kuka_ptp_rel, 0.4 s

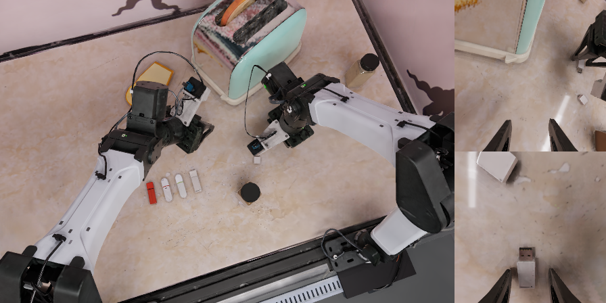R joints 17 110 69 -49 0 -90, 323 -209 17, 0 0 -100, 96 28 0, 41. L joints -30 116 80 -21 29 12, 385 -11 91, 19 -66 -73, -81 -52 26, 39. Camera 164 7 750, 21 -8 -97, -30 -95 1

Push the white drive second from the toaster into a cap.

R: PTP_REL {A1 -0.01, A2 -0.11, A3 0.05, A4 -0.03, A5 0.05, A6 -0.01}
R: GRIP(41.3)
L: GRIP(39.6)
